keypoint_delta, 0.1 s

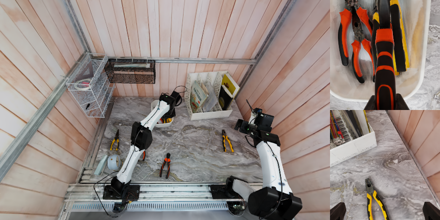R 487 667 427, 27 68 68, 93 0 -37, 89. L 20 779 572, -7 96 28, 99 3 14, 20. Camera 892, 1 78 63, 100 -1 0

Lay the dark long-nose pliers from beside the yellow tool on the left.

R500500500496500502504500499 L467391474531478532571490538
